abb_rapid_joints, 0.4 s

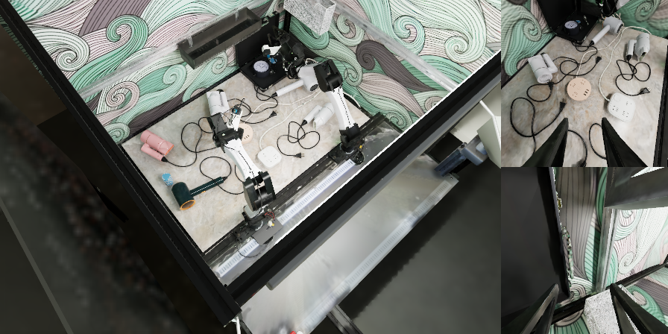R joints -8 144 99 67 -8 -87, 665 -369 248, 92 2 39, -39 0 92, 71. L joints -11 80 71 -46 34 39, 321 140 231, 35 -65 -68, -88 -47 0, 44. Camera -303 601 1401, 34 -30 -89, -64 -77 1
T_ROB_R: MoveAbsJ [-7.5,143.5,99.0,67.3,-8.4,-86.8], vmax, fine, tool0;
T_ROB_R: g_MoveTo 70.8;
T_ROB_L: MoveAbsJ [-11.4,80.1,71.4,-46.4,34.4,39.0], vmax, fine, tool0;
T_ROB_L: g_MoveTo 43.7;

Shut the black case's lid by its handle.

T_ROB_R: MoveAbsJ [-7.4,145.5,100.4,65.4,-7.7,-86.6], vmax, fine, tool0;
T_ROB_R: g_MoveTo 70.2;
T_ROB_L: g_MoveTo 44.3;
